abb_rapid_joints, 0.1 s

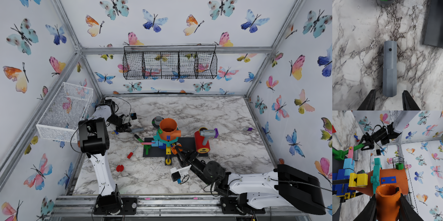R joints 68 74 19 56 21 -85, 195 8 212, 69 72 1, 7 -9 99, 33. L joints 10 125 94 -58 31 87, 423 293 47, 11 -49 -87, -98 -20 -1, 39. Camera -114 60 881, 63 0 -77, -1 -100 0
T_ROB_R: MoveAbsJ [67.9,74.0,18.7,56.4,21.3,-84.5], vmax, fine, tool0;
T_ROB_R: g_MoveTo 32.9;
T_ROB_L: MoveAbsJ [9.6,124.6,94.4,-57.9,30.6,87.2], vmax, fine, tool0;
T_ROB_L: g_MoveTo 39.4;

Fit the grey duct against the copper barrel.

T_ROB_R: MoveAbsJ [67.8,74.1,18.8,56.2,21.3,-84.5], vmax, fine, tool0;
T_ROB_R: g_MoveTo 22.2;
T_ROB_L: MoveAbsJ [8.8,125.6,93.9,-55.2,31.2,86.4], vmax, fine, tool0;
T_ROB_L: g_MoveTo 40.0;
